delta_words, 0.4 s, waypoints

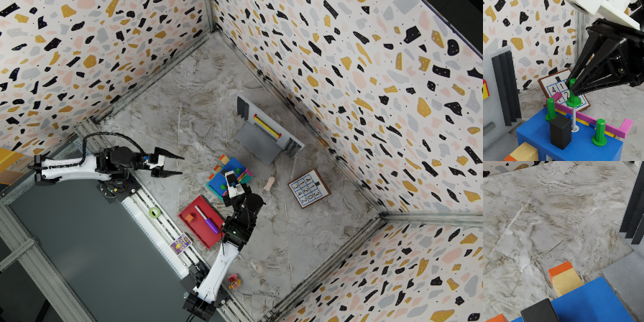R -36 1220 129, -31 46 83, 94 1 34, 10. L -214 1173 169, 99 6 -11, -11 0 -99, 47. Camera 1508, 0 99 16, 100 0 0

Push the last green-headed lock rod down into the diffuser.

R right 1 down 10 tipaway 1 tipright 1 close 10 L tipaway 0 open 1
